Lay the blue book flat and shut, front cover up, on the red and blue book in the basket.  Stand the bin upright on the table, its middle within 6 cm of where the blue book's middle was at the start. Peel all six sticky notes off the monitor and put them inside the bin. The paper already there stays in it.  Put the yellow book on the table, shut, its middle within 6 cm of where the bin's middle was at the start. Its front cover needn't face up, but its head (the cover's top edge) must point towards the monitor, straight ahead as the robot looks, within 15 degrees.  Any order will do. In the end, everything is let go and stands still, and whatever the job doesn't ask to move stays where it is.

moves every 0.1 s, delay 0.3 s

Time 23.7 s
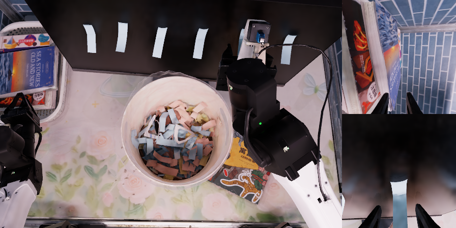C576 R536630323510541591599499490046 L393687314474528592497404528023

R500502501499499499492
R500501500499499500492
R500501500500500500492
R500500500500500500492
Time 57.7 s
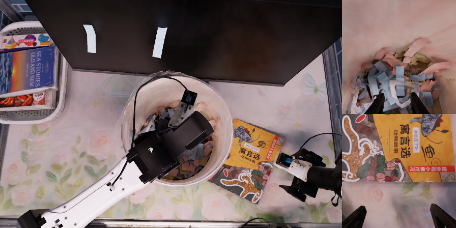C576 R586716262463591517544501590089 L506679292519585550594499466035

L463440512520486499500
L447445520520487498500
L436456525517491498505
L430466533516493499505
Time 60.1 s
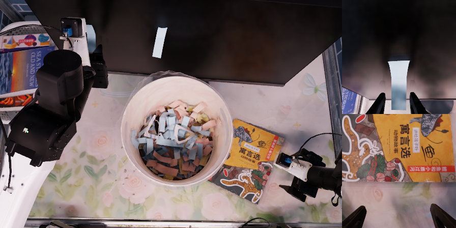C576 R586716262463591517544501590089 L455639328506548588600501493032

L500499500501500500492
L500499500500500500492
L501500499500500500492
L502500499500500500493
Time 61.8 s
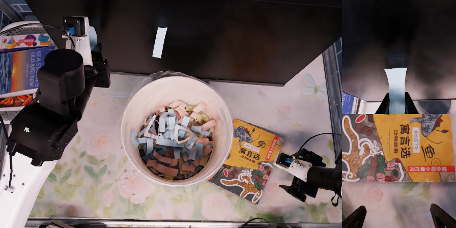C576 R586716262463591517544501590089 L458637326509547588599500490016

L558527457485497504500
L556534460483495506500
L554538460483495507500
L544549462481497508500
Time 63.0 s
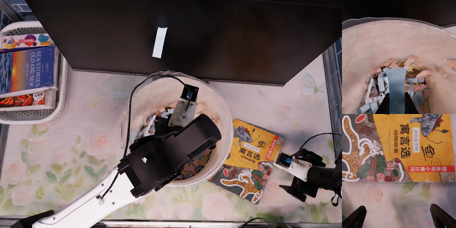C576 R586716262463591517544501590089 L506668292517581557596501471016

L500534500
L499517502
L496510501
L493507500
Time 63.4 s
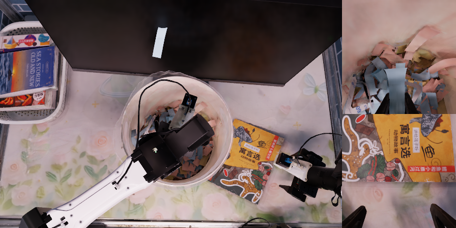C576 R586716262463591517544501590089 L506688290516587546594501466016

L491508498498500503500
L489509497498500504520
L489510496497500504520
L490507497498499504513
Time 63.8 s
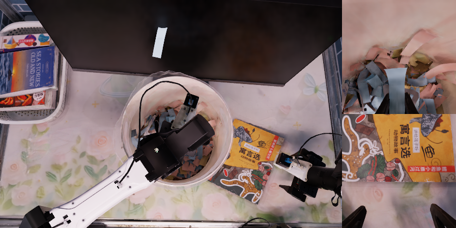C576 R586716262463591517544501590089 L508689291520586548594498465016

L493503498
L495501498
L495500498
L496500498
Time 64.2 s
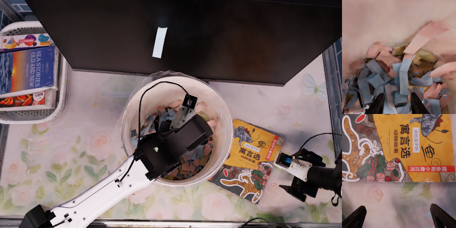C576 R586716262463591517544501590089 L506692291518587546594500465035

L497499499
L498498500
L499497501
L500497501
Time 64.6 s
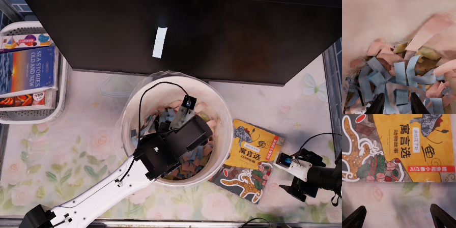C576 R586716262463591517544501590089 L506692290516588545594501465035

L500497501
L500497501
L500497501
L500497500
L501498500
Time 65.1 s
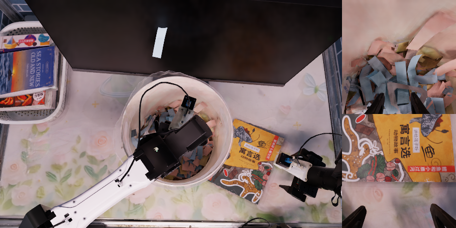C576 R586716262463591517544501590089 L505692290516588545594501465035

hold
hold
hold
L501491500
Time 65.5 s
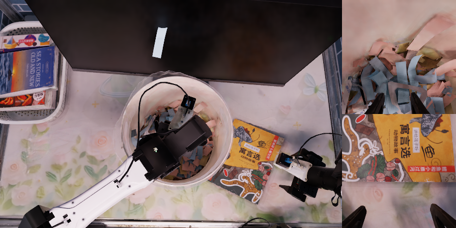C576 R586716262463591517544501590089 L505692290516587546594501465035

L501483500
L501462501502499499500
L502446502504498498500
L501433501510494497500
L498429499514490498500
L493430501518488498500
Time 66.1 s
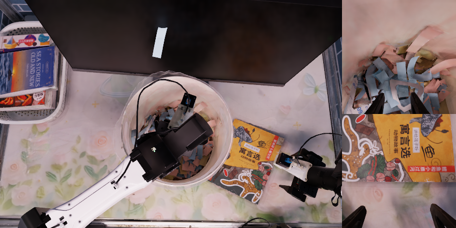C576 R586716262463591517544501590089 L505685291517587547594501466035

L490428506521486498500
L479434521523485499505
L471437534524486499505
L467451544522488501507
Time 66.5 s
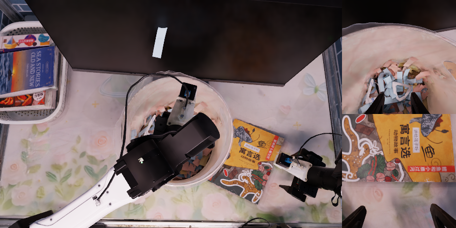C576 R586716262463591517544501590089 L506660292518576562596499473035

L464454551521490500505
L471459553519493499500
L482464550517497498500
L496476545512500498500
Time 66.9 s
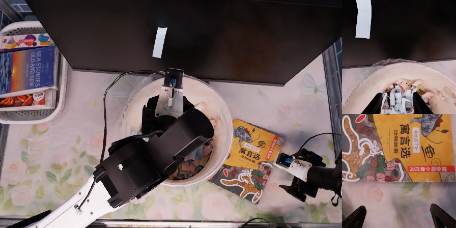C576 R586716262463591517544501590089 L498643301510561578599501486043

L506486542508502498500
L513496537505503499500
L517509533501504500500
L517513523500504501500
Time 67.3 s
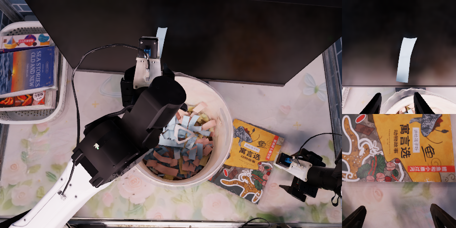C576 R586716262463591517544501590089 L489633315505549587600501494044

L515508516500504500500
L513504510501504499495
L512503509501503498495
L512504509500503498492
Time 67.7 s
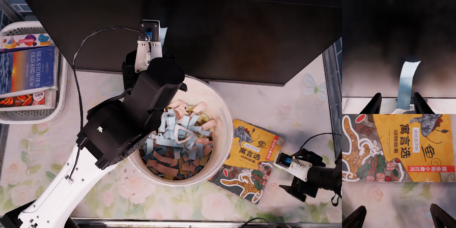C576 R586716262463591517544501590089 L490633322504547588600502494044

L511505509500503499492
L510505509500503499492
L507505506500502500492
L504503503500501500492
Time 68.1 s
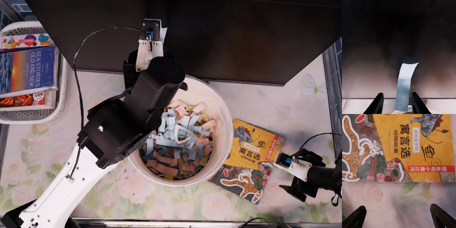C576 R586716262463591517544501590089 L491633323505547588600501493036

L501500501500500500492
L500500500500500500492
L500500500500500500492
L500500500500500500492
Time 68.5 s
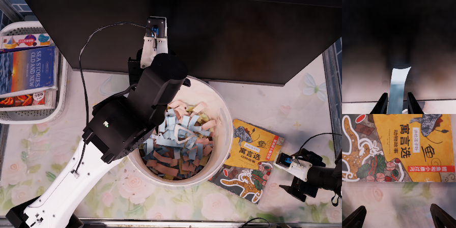C576 R586716262463591517544501590089 L493634325508547588600501491024

L500500499500500500492
L500500499500500500495
L500500499500500500495
L500500499500500500506
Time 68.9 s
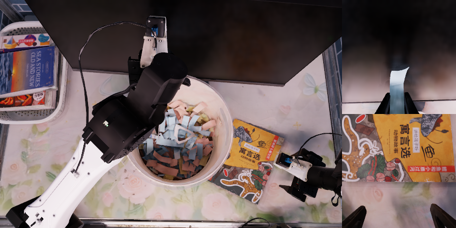C576 R586716262463591517544501590089 L493634325507547588600501491017

hold
hold
hold
L500497492
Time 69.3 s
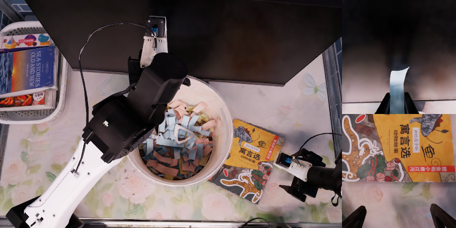C576 R586716262463591517544501590089 L493634325507547588600501491017

L499494485
L500493472498500500500
L501492459497500500500
L510502444492502501500
L515514436487502501500
L516531436482502503500
L515544439479503504500
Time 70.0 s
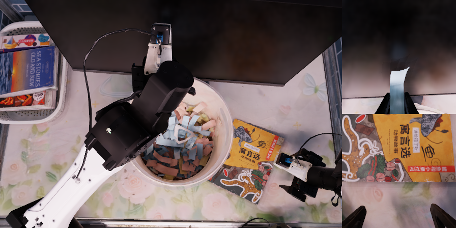C576 R586716262463591517544501590089 L496634319510549587599501489017

L509557451477504505500
L506571460474506506500
L500577472474508506500
L498573479475510504500
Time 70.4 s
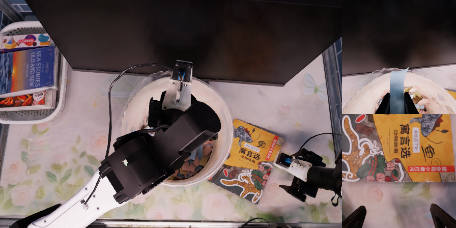C576 R586716262463591517544501590089 L505643300514561578598501481017

L497563487480510501500
L497554494485509498500
L500542496491507497500
L502532496496505496500
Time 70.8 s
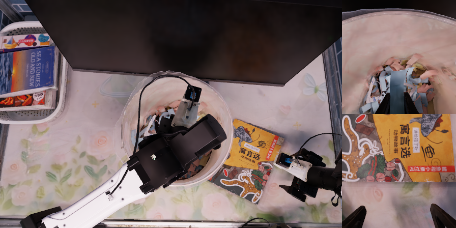C576 R586716262463591517544501590089 L506671292511582556596506472017

L503518498500503495500
L502510500502502495500
L501498501503501495500
L499491501503500496500
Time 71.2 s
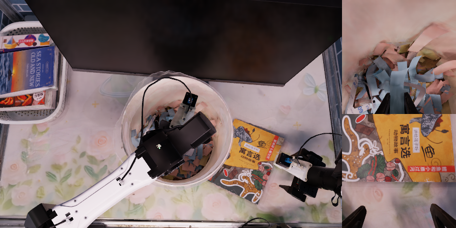C576 R586716262463591517544501590089 L505690290512589544594504466017

L497488500502500497500
L495488499
L494490498501499499519
L493491498501499499519
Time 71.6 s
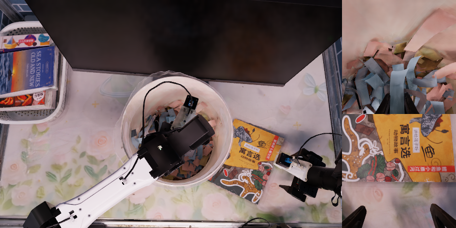C576 R586716262463591517544501590089 L507694291515588545594502465017

L493493498500499500513
L494496498
L496501499
L498503498
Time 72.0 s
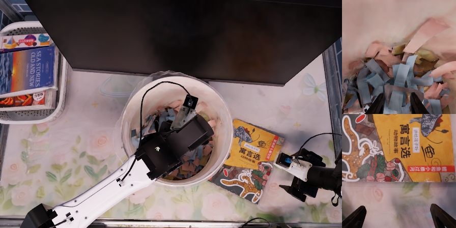C576 R586716262463591517544501590089 L506692291517587546594500465035

L499502499
hold
hold
hold
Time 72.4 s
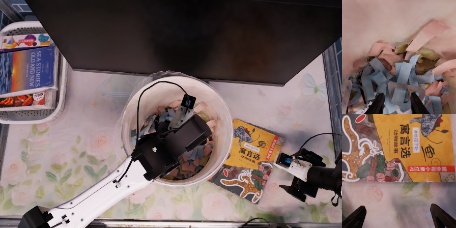C576 R586716262463591517544501590089 L505691290517587546594500465035

L502500501
L502500501
L502500501
L502500501
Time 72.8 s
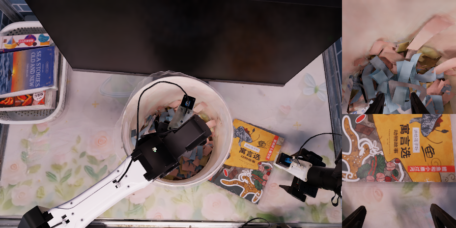C576 R586716262463591517544501590089 L505691290516588545594501465035

L502500501
hold
L501502501
L500503500
L500503500
L500494500
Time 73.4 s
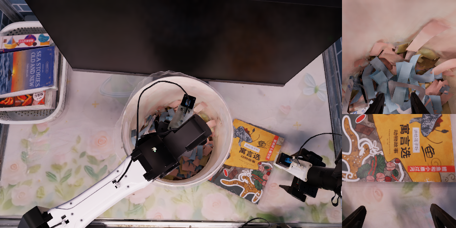C576 R586716262463591517544501590089 L505690290517587546594500465035

L500486500
L499466500501500500500
L496452499502499500500
L488439497508495499500
L480435494512492500500
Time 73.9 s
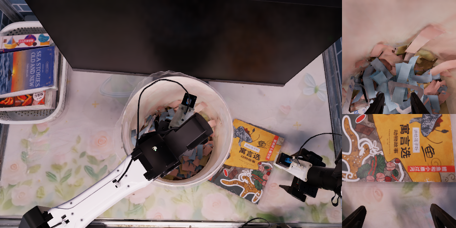C576 R586716262463591517544501590089 L506687291517587546594500465035

L469434493516488500500
L464423491521486498500
L447428496519487495512
L432439501515488494512
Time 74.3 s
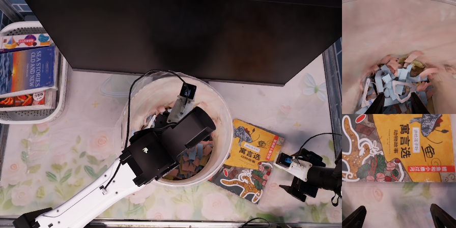C576 R586716262463591517544501590089 L505670293517583554595499470035

L424465506506491495517
L424488510499494498511
L450515506492500500508
L476532500488505501500
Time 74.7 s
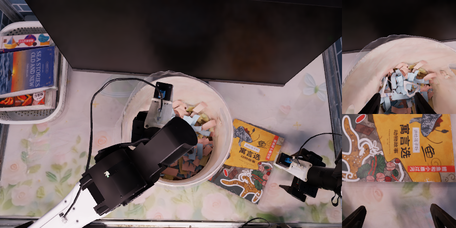C576 R586716262463591517544501590089 L492650292516572568598497481049

L496540495486507501500
L503539494486507500500
L504531496489506499500
L503529498491504499500
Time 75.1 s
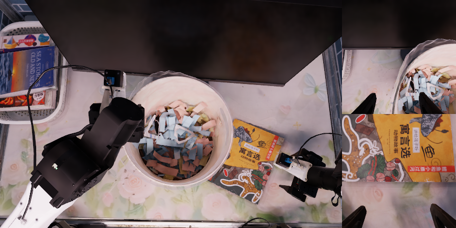C576 R586716262463591517544501590089 L473653296510576564599496489059

L504520498494504499500
L504512499497503499500
L503505500499503499500
L502504500
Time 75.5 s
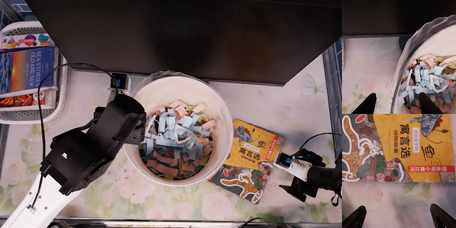C576 R586716262463591517544501590089 L473662294511583555599496487059

L501504500
L501504500
L501504500500502500460
L500502500500501500460
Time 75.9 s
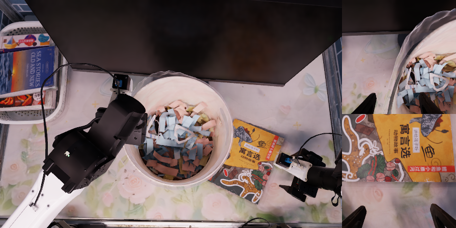C576 R586716262463591517544501590089 L474663294512584553599495486059

L500499500500500499460
L500498500501500499480
L501498499500500499493
L501497499501499499494
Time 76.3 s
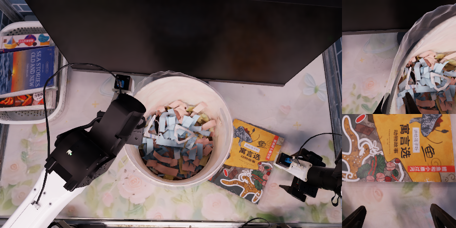C576 R586716262463591517544501590089 L474665294512584552599495484014

L501497499501499499494
L501497499500499499494
L500497500
L500497500
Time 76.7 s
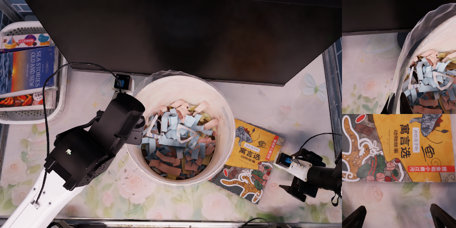C576 R586716262463591517544501590089 L474665294513584552598496483006

L500497500
L500498500
L500498500
L500497500
L501497500
L500497500
L501498500
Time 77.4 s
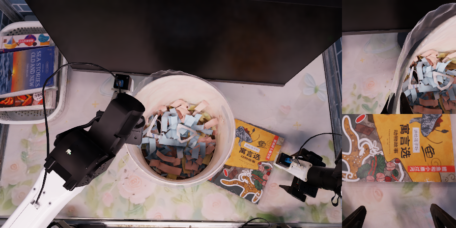C576 R586716262463591517544501590089 L474665294512584552599495484006

L502498501
L502498501
L502498501
L502498502
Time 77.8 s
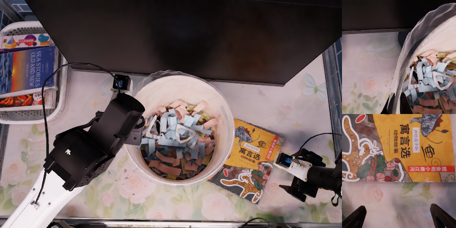C576 R586716262463591517544501590089 L473665294512585552599496485006

L502490502
L501482502
L488476497502499499494
L474474492503498498494
L456480484503496498494
L441482477504496498494
L436486472504496497494
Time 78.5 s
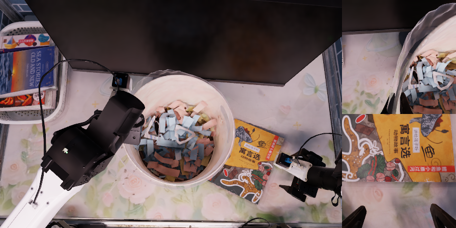C576 R586716262463591517544501590089 L472662294510586550599497485006

L437491470503497497494
L443496473502499497494
L447500475502500497494
L449501476501501497494
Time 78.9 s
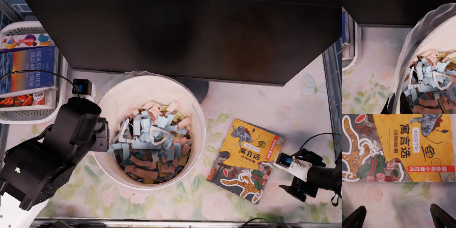C576 R586716262463591517544501590089 L452658288505585552600498494006

L451500477502502497494
L458501479502504497494
L466504482502506497494
L483512488501509496494
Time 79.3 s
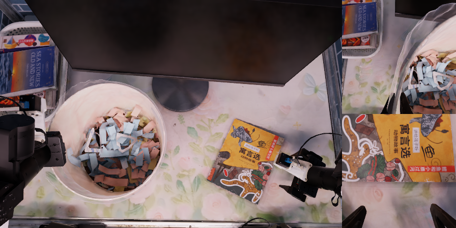C576 R586716262463591517544501590089 L429657280500585553600498505006

L495518493501510496494
L507521498502510495494
L512519503504509495494
L512510507506507495494
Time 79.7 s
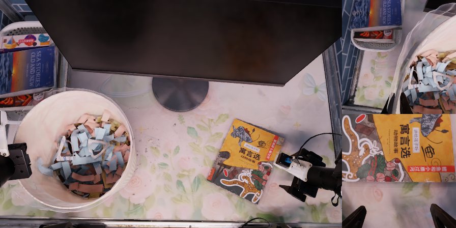C576 R586716262463591517544501590089 L413658274495585552599499511006

L509502509506506495494
L508501508505505496494
L508501507504504495494
L508501507504504495494
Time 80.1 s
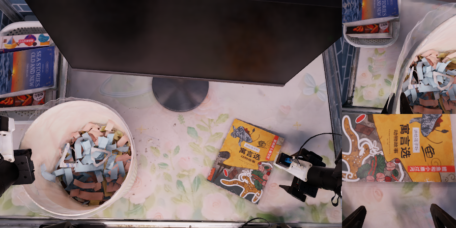C576 R586716262463591517544501590089 L414664272498586551600499506006

L509501507503504495494
L508501505503503496540
L507500504503503497540
L502502501501501499540
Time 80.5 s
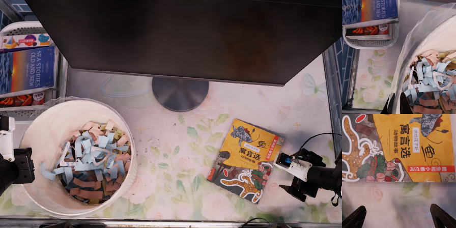C576 R586716262463591517544501590089 L414664273499585552600498504006

L498508496496500501516
L495511494494499502509
L495510494494498502500
L495509494494498502500
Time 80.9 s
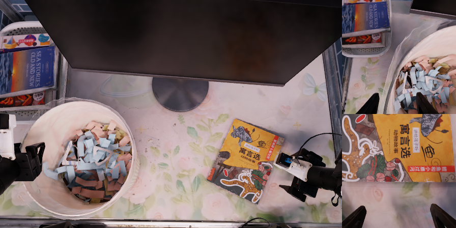C576 R586716262463591517544501590089 L417661276507581559600492500054

L495506495495498503500
L496504496497499502500
L498501497
hold
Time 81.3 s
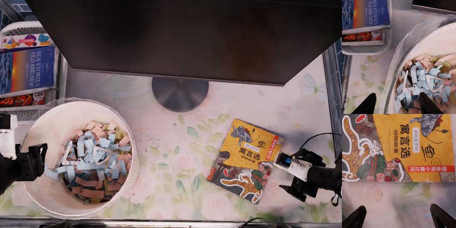C576 R586716262463591517544501590089 L417663275506583556600492501059

hold
hold
hold
hold
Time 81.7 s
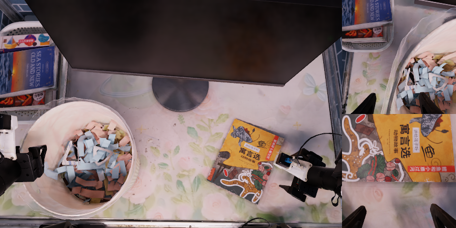C576 R586716262463591517544501590089 L416664274504584554600493502059

R498509500 L500491500502500500500
R498518501 L500484501504500500500
R496530502 L500468501507500500500
R495538504 L501455502511500501500
R491530509 L502448498515500500500
R488520513503502498500 L503448493517500499500
